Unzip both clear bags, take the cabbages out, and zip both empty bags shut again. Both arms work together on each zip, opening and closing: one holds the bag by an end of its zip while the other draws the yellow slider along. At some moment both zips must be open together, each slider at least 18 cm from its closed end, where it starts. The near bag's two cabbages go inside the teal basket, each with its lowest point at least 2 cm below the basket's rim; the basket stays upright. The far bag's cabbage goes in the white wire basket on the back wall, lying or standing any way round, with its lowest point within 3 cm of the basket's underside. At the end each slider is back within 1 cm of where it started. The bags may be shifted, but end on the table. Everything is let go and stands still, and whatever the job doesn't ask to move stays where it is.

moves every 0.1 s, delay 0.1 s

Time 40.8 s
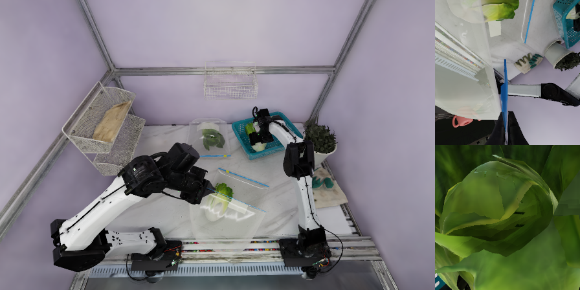C551 R558709427493595532598500522082 L496643317562577516537454581003

R500512499
R500513498497500500500
R500513497497500500500
R502492490496500500500
R503470484497500500500
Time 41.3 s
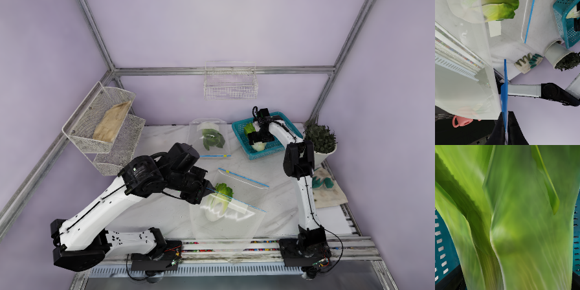C551 R558709428493594533598500522089 L496643317562577516537454581003

R504450478497500500500
R504429477
R503432484503500501505
R498435478503501501505
R493445469500501500500
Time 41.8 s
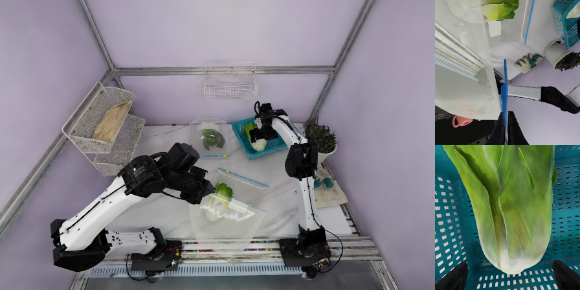C551 R559696422493595530598500522092 L496643317562577516537454581003

R487460461495504500500
R479468456492507500500
R478475459493507500500
R479481459493509500500
R481483459493510500500
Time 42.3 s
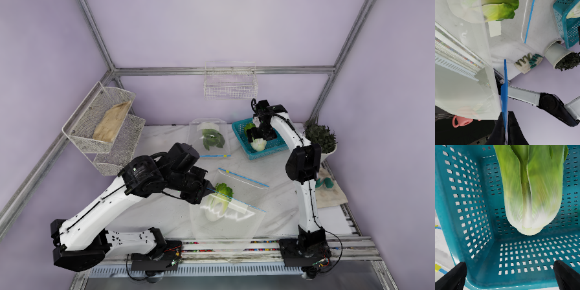C551 R552687410492597523598503518093 L496643317562577516537454581003

R481485456493511499500
R479487456493511499500
R479488455492511499500
R480488456493511499500
R480489456493511499500
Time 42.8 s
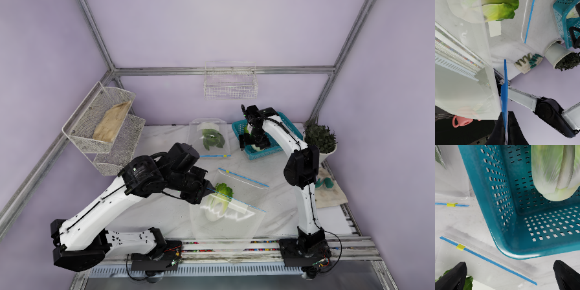C551 R541687396494599514599505509093 L496643317562577516537454581003

R480489455492511499500
R479488456492511499500
R479489455492511500500
R479490454492512500500
R480490453491512500500
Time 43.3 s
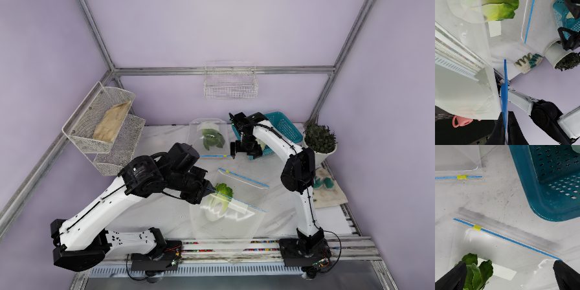C551 R531687381496600505600504498093 L496643317562577516537454581003

R479490454492511500500
R479491454492511500500
R480492454492510500500
R479492455492510500500
R480493455492510500500
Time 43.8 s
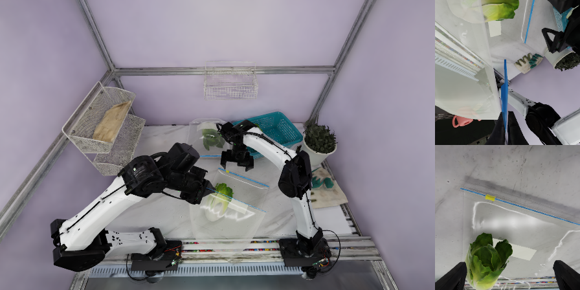C551 R520688366495600496599504488093 L496643317562577516537454581003

R480493455492510500500
R481494455492510500500
R480494456493510500500
R479494457493510501500
R478494458494509501500
